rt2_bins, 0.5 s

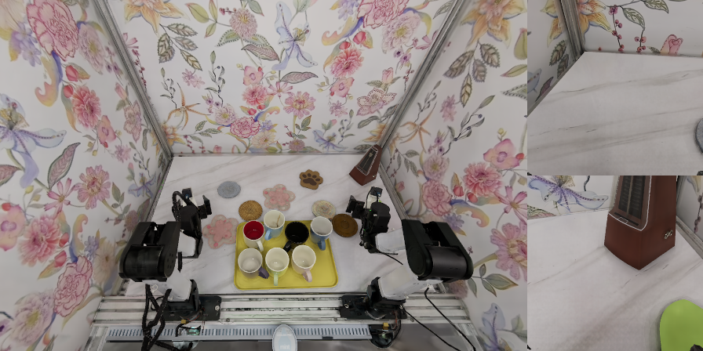R 373 -357 97, 93 -20 -31, -22 -97 -5, 90. L 372 353 112, 94 27 -22, 27 -96 -5, 90. Camera -150 62 860, 66 0 -75, -1 -100 0

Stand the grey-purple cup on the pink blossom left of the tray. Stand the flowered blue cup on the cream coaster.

0 123 133 131 126 149 141 117 117 115 131 131 152 108 119
